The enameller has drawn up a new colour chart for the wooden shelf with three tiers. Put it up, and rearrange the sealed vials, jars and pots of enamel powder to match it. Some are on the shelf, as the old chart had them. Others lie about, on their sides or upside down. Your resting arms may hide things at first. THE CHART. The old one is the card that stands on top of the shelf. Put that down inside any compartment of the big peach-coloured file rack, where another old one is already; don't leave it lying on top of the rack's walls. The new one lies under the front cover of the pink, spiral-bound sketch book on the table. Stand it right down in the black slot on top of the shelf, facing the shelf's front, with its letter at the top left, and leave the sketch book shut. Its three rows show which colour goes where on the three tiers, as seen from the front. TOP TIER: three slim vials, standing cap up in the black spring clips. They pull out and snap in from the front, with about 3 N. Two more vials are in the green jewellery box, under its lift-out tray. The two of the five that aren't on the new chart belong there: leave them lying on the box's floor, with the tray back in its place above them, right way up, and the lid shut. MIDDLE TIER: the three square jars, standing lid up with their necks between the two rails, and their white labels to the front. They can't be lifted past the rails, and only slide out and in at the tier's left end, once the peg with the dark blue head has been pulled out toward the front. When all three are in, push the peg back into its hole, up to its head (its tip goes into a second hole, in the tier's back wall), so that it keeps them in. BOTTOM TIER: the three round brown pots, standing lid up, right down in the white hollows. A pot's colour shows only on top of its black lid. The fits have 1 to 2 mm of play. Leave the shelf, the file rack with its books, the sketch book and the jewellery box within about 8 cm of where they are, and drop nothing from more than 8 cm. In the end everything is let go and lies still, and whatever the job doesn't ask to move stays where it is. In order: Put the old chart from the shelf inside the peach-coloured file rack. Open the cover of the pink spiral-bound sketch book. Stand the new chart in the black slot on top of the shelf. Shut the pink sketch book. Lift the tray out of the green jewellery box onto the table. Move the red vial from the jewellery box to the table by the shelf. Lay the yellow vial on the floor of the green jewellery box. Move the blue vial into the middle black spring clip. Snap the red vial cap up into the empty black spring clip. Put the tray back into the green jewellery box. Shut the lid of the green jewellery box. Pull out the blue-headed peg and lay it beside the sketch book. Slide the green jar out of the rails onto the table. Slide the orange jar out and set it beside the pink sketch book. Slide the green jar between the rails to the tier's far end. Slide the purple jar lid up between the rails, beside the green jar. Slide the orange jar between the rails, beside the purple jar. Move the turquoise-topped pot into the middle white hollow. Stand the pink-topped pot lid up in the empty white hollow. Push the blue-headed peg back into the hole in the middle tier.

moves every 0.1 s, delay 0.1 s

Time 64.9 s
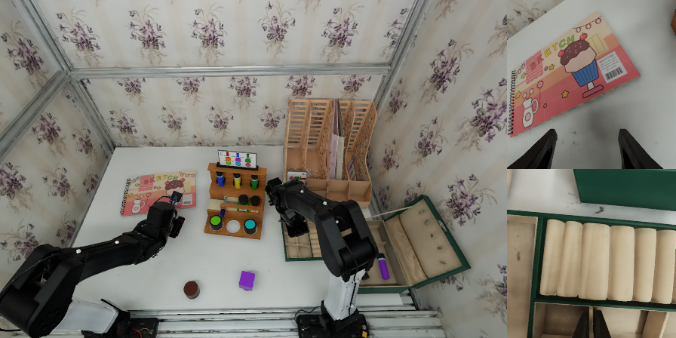C549 R543709357536593505515500401002 L425699374492560579590539480060

R503517485492501500498
R502514486493501500498
R502513486493501500498
R503513486493501500498
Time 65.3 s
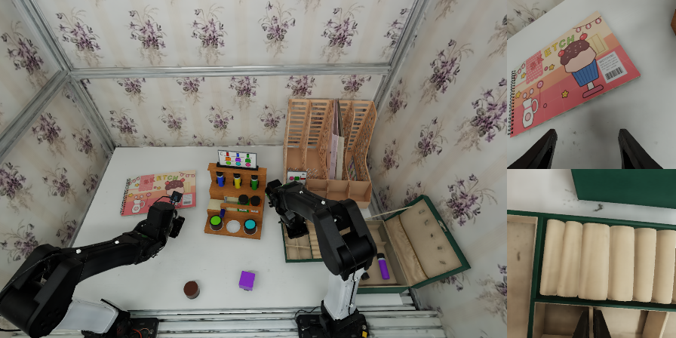C549 R543710357536593505515499401002 L425699374492560579590539480060

R503513486493501500498
R502511488493501500498
R501507492495501501498
R501502496
